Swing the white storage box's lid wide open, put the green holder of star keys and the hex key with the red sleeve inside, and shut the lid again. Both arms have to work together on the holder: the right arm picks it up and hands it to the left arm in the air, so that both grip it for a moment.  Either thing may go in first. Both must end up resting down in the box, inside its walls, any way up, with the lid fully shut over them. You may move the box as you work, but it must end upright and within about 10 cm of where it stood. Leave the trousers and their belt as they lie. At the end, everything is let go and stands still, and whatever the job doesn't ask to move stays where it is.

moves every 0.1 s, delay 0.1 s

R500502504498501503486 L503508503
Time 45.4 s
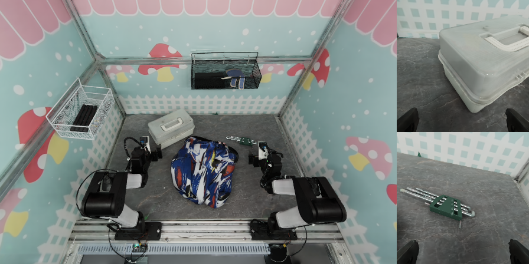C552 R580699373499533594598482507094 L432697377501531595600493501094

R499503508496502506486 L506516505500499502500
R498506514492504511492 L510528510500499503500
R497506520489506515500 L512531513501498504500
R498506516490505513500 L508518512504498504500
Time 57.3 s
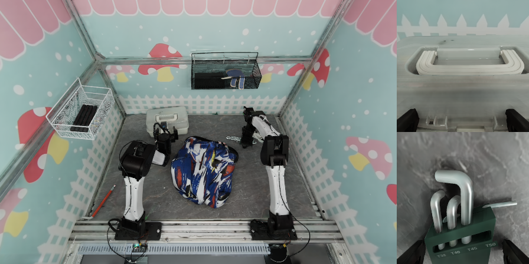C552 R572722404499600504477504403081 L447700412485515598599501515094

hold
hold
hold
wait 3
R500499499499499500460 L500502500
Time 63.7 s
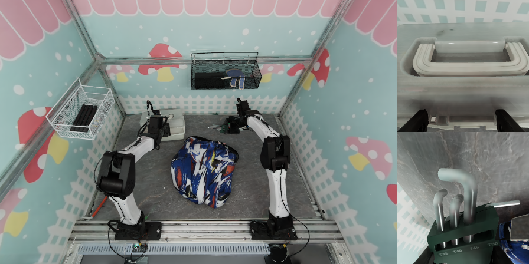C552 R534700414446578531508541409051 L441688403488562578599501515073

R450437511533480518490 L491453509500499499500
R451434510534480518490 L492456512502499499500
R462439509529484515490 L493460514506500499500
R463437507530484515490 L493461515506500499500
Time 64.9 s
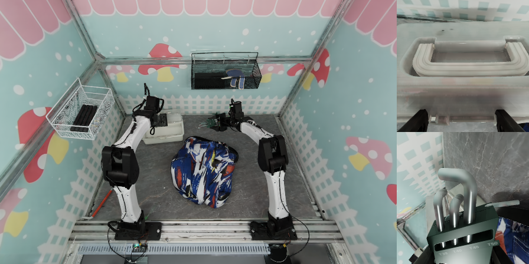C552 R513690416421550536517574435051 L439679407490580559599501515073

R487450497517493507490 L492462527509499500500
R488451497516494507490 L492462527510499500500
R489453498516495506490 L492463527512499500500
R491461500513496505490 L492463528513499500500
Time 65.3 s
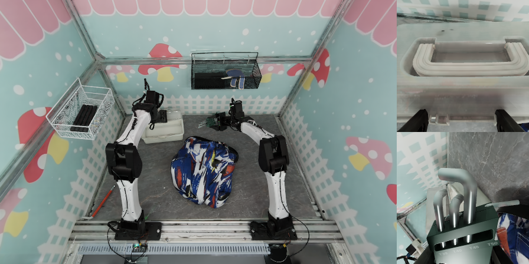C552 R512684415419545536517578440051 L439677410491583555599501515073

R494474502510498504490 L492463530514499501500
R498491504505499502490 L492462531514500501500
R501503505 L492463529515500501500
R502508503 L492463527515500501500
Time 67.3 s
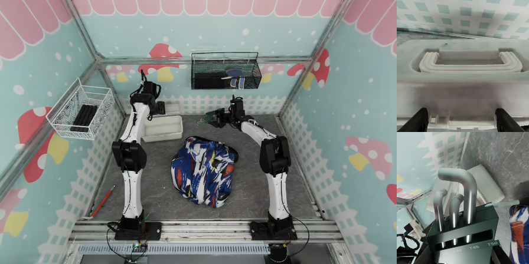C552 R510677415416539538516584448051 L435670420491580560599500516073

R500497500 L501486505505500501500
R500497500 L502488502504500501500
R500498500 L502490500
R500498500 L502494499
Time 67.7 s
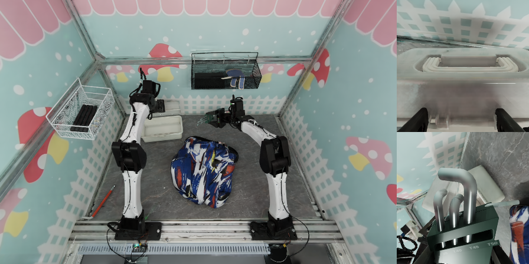C552 R510677415416539538516584448051 L435668422490578562599500516073

L502495498
L502497497
L501497497
L501497497
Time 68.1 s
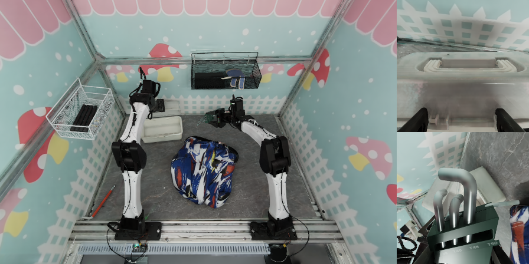C552 R510677415416539538516584448051 L435668422489577563599500517073

L501499498
L501501498
L501503499
L501504499
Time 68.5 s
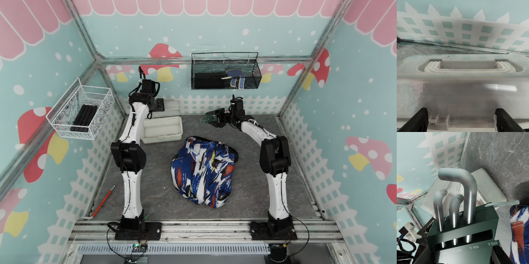C552 R510677415416539538516584448051 L435666422489577563599500517073

L501503499
L501503499
hold
hold
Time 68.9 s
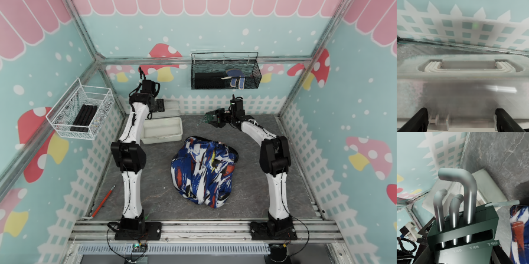C552 R510677415416539538516584448051 L435667421489577563599500517073

hold
R496496499503498501490 L501504500500501499500
R492493499506497502490 L501507500500502500500
R485488499512493504490 L501507502
R479482498518490506490 L501506505501502500500
R473480495522487508490 L500506510503502500500
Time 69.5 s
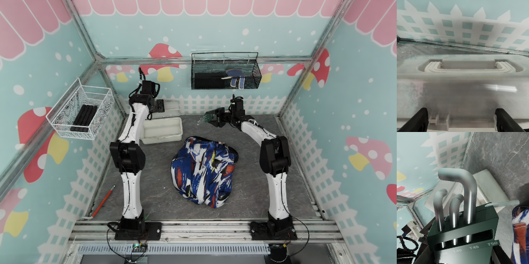C552 R508673416414533539515589456051 L435667421489576564599500516073

R469481492524486508490 L500506514505502500500
R469485489525485508490 L499506519507502501506
R470491489524486507490 L499506523508502501506
R473495489524487507490 L499507524509502501500
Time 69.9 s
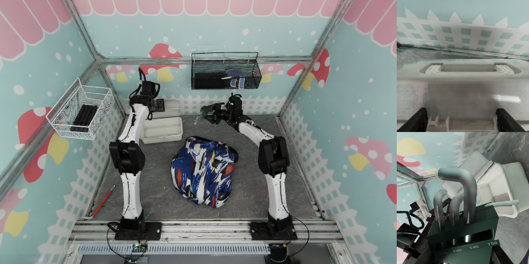C552 R501664414408519535511597478051 L435666425489572569599500515078

R474497489524488507490 L499509523509501500500
R476497488525489506490 L498511522508500500500
R477495487526490506490 L498509522508500500500
R478494487527491507490 L498507520507500500500
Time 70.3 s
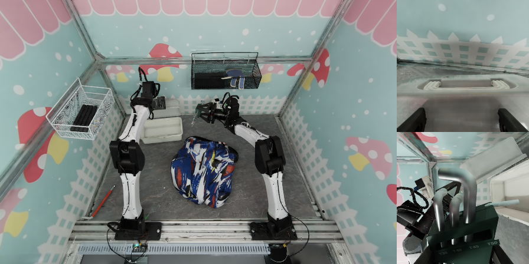C552 R494660411404505528506600502051 L435665430489563577599500514078

R479493487527492507490 L497507518507500500500
R481493488527493507490 L498502514508501500500
R483491490527495507490 L499498510508502500500
R485486491528497508490 L504488503510504500500
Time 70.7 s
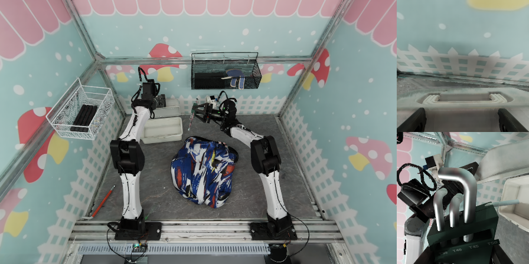C552 R489657408402493519498597525051 L435664434489556582599501513078

R487482492528498509490 L508478500513507500500
R489484493524499508490 L518482489513511499500
R492489494520500507490 L528489483512515499500
R495496497513501505490 L526499488507513499500
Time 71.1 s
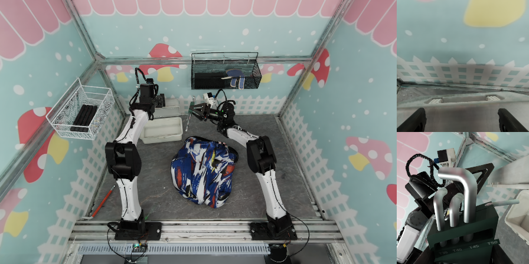C552 R486651405402482512490588547051 L436656429492546589600501508078

R496502500507501503490 L530502491507514493500
R497506502503502502490 L533505491508516488500
R497509503 L530513489505516482500
R497510503 L527510493505515477500
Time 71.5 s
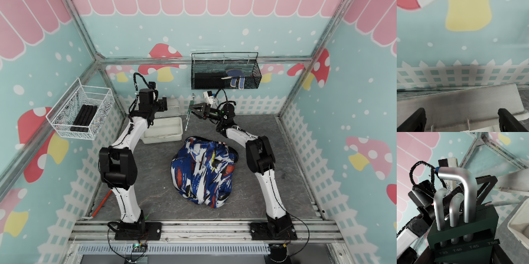C552 R486649404403479510488584553051 L443656423506539592600496496078

R497511504 L524505496505514473500
R497511504 L523506495503515471500
R497510504 L519506493502515471500
R499506504 L517505491501515471500
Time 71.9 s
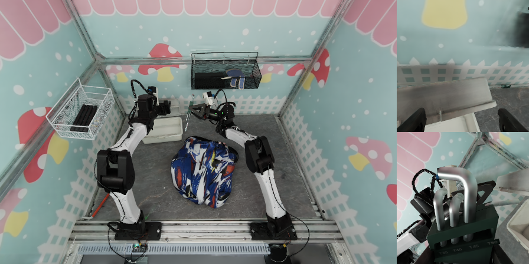C552 R485651404403479510487584553051 L449656420524530592595474483078

R500502503 L519506488500516471500
R501501502 L520505486499517472500
R501502501 L520505485499519472500
L519505483498520473500
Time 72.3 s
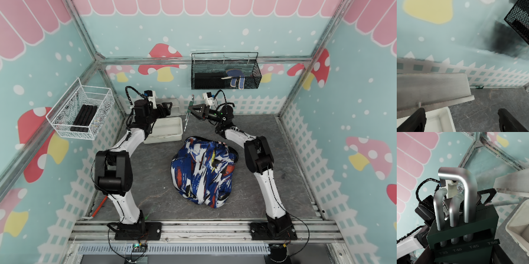C552 R484652405403478513488584553051 L453656416542521588583452472078

L518506480497521474500
L518506478496522475500
R501498500 L519506475496523476500
R501498499 L518507472495524478500
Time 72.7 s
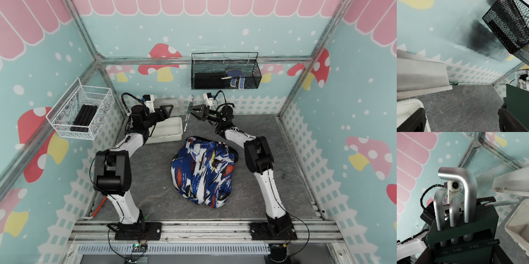C552 R484652405403479513488584552051 L457656410559509580564435460078

R501498499 L518509469494525479500
R500498499 L517511468493526481500
R500498500 L517513465491528483481
R500497500 L515516465491528486481
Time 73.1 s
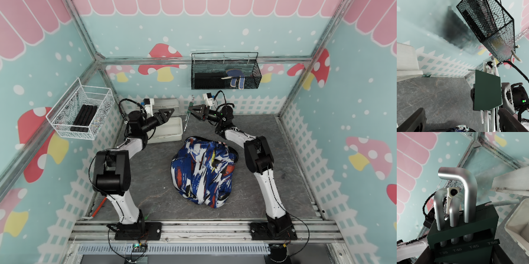C552 R484653405403479513488584552051 L462653400575497566541425449070

R500497500 L511520474490522490489
R500497499 L508526478489519494500
R500497500 L507528481489517496500
R500497500 L505529483488516496500
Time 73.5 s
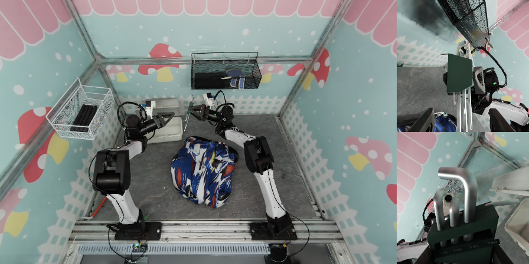C552 R484653405403479513488584552051 L465651392586491551526422443059

R500498499 L503530487488514497500
R500497500 L502531490488511498500
R500497500 L501530492488510499500
R500498500 L500530493488509499500
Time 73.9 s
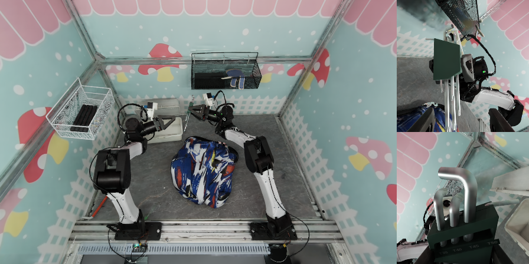C552 R484653405403479513488584552051 L467652387591490541518421442059

R500498499 L499530494488509499500
R500498500 L499532495488508499500
R500498500 L498532498488506499500
R500498500 L498531500488505500500
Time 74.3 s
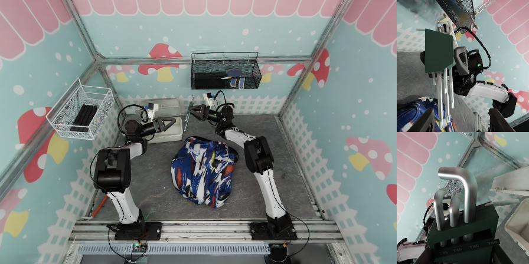C552 R484652405403478513488584553051 L468652384593490535514420441059

L497529503488503500500
L497529504488503500500
L496529505488502500500
L496529505488502500500
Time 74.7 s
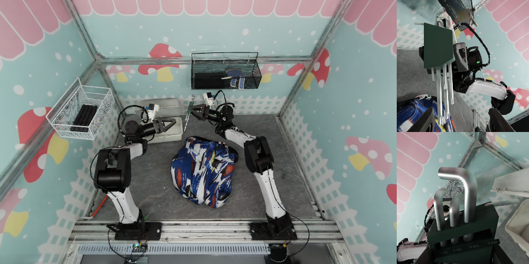C552 R484652405403478513488584553051 L468653383593490534513420442059

L497526505490502500500
L498519503492501500500
L500509501495501500500
hold
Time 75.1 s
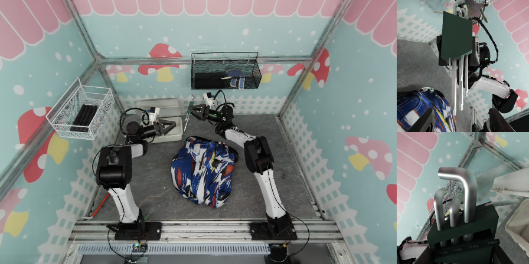C552 R484652405403478513488584553051 L467660385594493534512415449059

hold
L500498500
L500497501
L500497501
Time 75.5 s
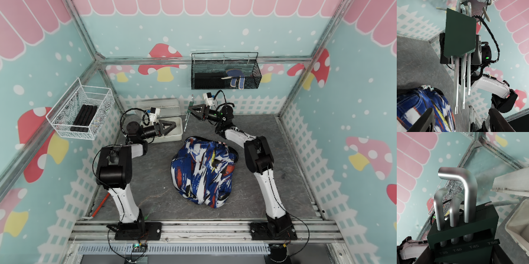C552 R484652405403479513488584553051 L467660385594494534512414450059

L500497500
L500497500
L500497500
L500497500
L500497500
L500497500
L500497500
L500498500
L500497500
L500498500
L500498500
L500498500
L497498508501496499500
L493499515501492498500
L487501529501486498500
L482504540500481498500
L485507535499483498500
L483514538497481499500
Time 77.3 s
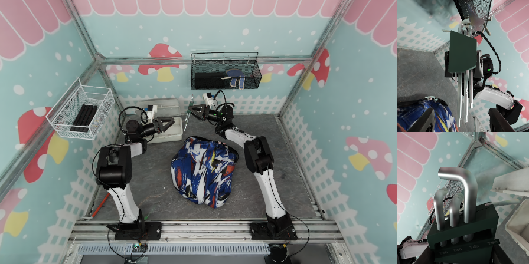C552 R484652405403479513488584553051 L463657392588490546517416449059

L481518542496479499500
L483517537497482499500
L480518540497480500500
L478518542497479501500
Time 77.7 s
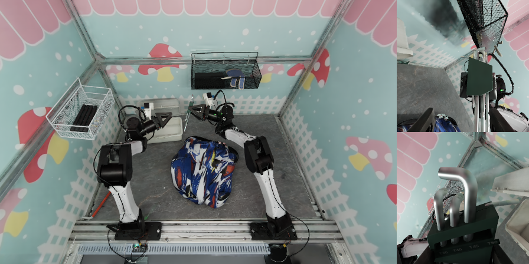C552 R484652405403479513488584553051 L459659401579490560525415453059

L482516536497482501500
L483515536497484502500
L484515537497486502500
L487513540497490502500
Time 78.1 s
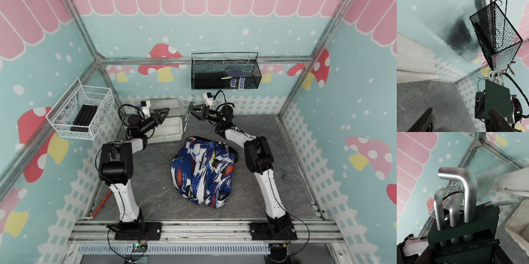C552 R484652405403479513488584553051 L453659413568491573534416458059

L490512540496494501500
L493512538496497501500
L494512537496498500500
L494514538495498500500
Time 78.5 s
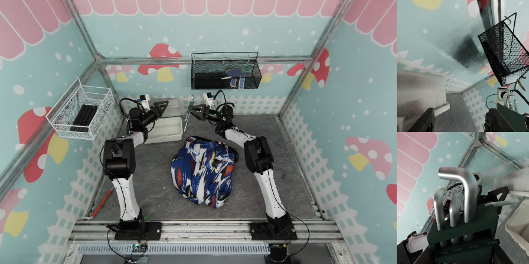C552 R484652405403479513488584553051 L452657425565490575536417458059

L494516539495499500500
L494518534494499500500
L494520529494499500500
L500521508494503500500
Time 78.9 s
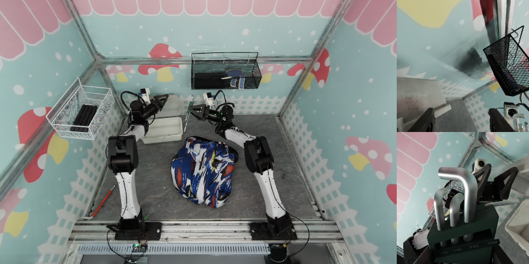C552 R484652405403479513488584553051 L450656434565491576536417458059

L505519491495506499500
L511519473495511499500
L516515461496514498500
L518500455499516498500
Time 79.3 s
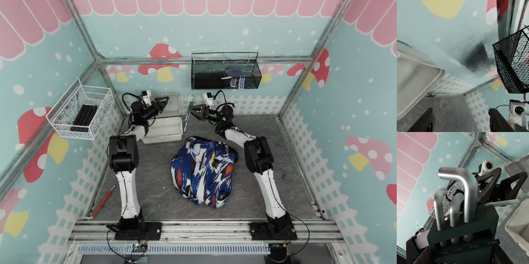C552 R484652405403479513488584553051 L452665430569496573533413464059

L519484451504517498500
L519479449506517499500
L519484447505517499500
L514490462504513500500
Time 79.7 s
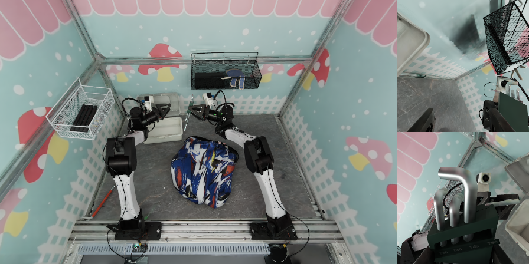C552 R484652405403479513488584553051 L457662416578494562526413458059

L514494462503513500500
L515496459502513500500
L517497450501515500500
L513494462502512500500
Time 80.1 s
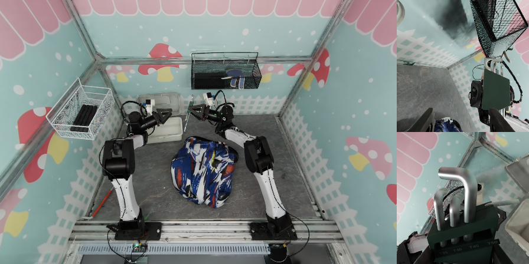C552 R484652405403479513488584553051 L460662406584493553521413456059

L513492464503512500500
L513495466502511501500
L513499465501511501500
L513498468501510501500
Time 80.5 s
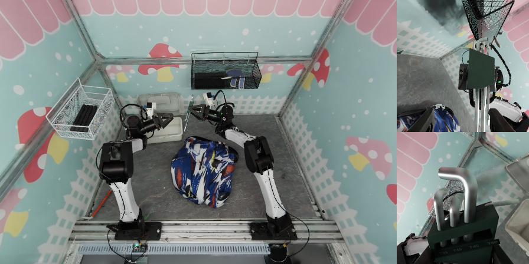C552 R484652405403479513488584553051 L462660397589493545517414452059

L512498472501509501500
L509499479500507500500
L508500482500506500500
L507500483500505500500
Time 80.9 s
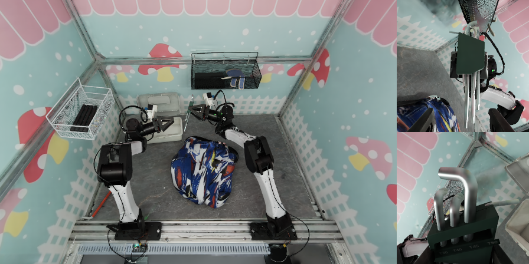C552 R484652405403479513488584553051 L464660391591492540515415450059

L508501483500505500500
L508500483500505501500
L508500483500505501500
L508500483500505501500
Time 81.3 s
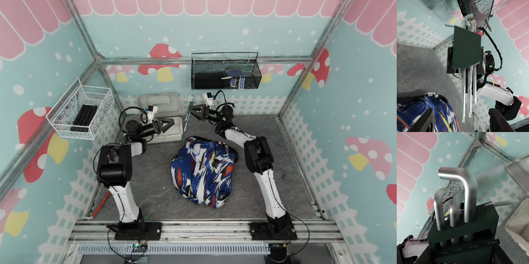C552 R484652405403479513488584553051 L464660388592493538514415449059

L508501486499505500500
L507502489499504500500
L507502491499503500500
L506503492499503500500
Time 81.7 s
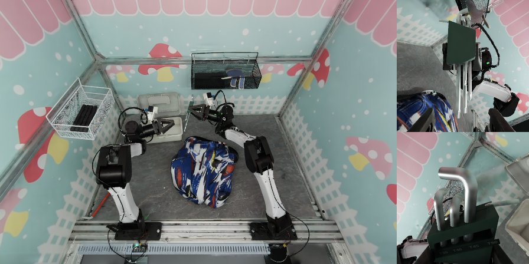C552 R484652405403479513488584553051 L465659387593493537514415448059

L506503492499503500500
L506503492499503500500
L505502494
L503500496
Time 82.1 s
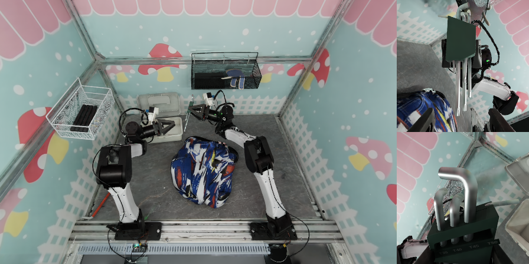C552 R484652405403479513488584553051 L466660385593493535513415449059

L501499498
hold
hold
hold
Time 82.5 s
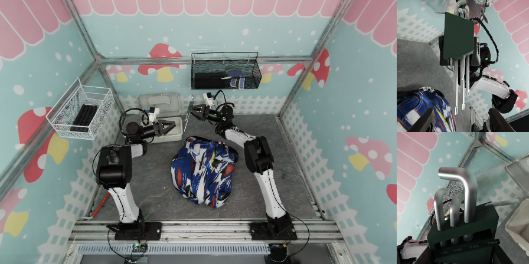C552 R484652405403479513488584553051 L466660385594493534512415449059

hold
L510500504500499500490
L520499507500499499490
L530498512500498499495
L530497515501496499500
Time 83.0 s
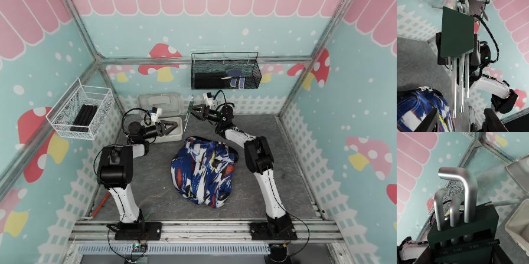C552 R484652405403479513488584553051 L472660384595493532510414449050

L524496519501494499500
L511496518501494499500
L508497518501494500500
L508499517501495500500
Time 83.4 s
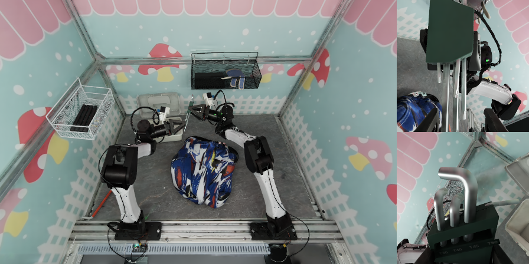C552 R484652405403479513488584553051 L480659386594492533510414449050

L510500517501495500500
L509501514501496500500
L508503514500496500500
L506504515500496500500
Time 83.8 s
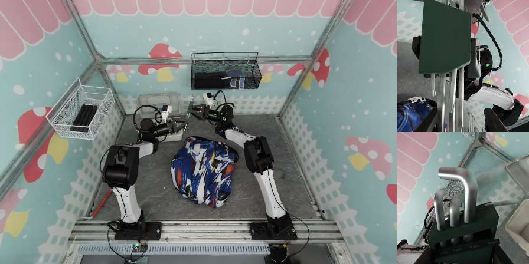C552 R484652405403479513488584553051 L483658387594491534511415449050

L507504515500497501500
L507504515
L507505515
L505506513
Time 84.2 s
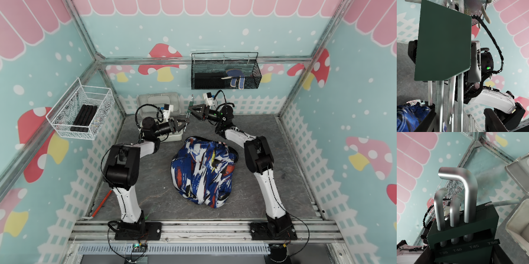C552 R484652405403478513488584552051 L485657389593492535511415449050

L503507512
L501507511500498500460
L500507511500498500460
R500503500 L501503508502499500469
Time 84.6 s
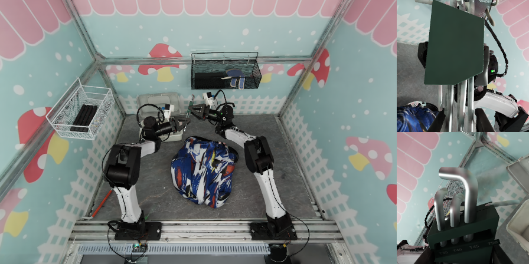C552 R484651404403478512487584553051 L485658390592492537513414451025

R500504501 L501501506503500500476
R500504501 L501501505503500500476
R500504500 L501501504502500500476
R499504499 L501500503
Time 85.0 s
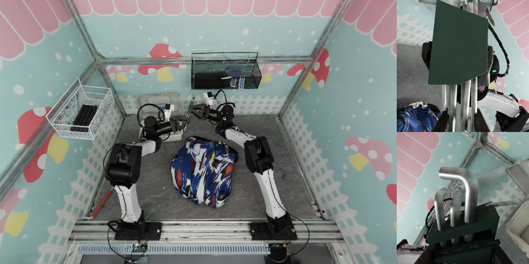C552 R485651405403478513488583554051 L485659391593492536512414450025

R498504499 L500500502
R498504498
R498504498
R498504498
